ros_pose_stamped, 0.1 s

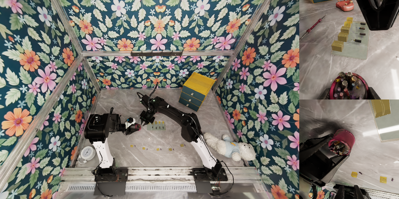R 304 117 102, -21 44 -87, -44 -84 -32, 12. L 317 167 28, 19 -92 -35, -98 -21 1, 45. Camera -113 62 906, 63 0 -78, 0 -100 -1
right_pose: {position: {x: 0.3044, y: 0.1170, z: 0.1017}, orientation: {x: -0.946, y: 0.202, z: 0.154, w: 0.202}}
right_gripper: {position: 0.0120}
left_pose: {position: {x: 0.3172, y: 0.1673, z: 0.0276}, orientation: {x: 0.642, y: -0.513, z: 0.440, w: 0.362}}
left_gripper: {position: 0.0446}

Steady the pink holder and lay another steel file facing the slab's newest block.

right_pose: {position: {x: 0.3218, y: 0.1178, z: 0.1046}, orientation: {x: -0.904, y: 0.254, z: 0.247, w: 0.238}}
right_gripper: {position: 0.0107}
left_pose: {position: {x: 0.3173, y: 0.1674, z: 0.0277}, orientation: {x: 0.643, y: -0.512, z: 0.439, w: 0.363}}
left_gripper: {position: 0.0383}
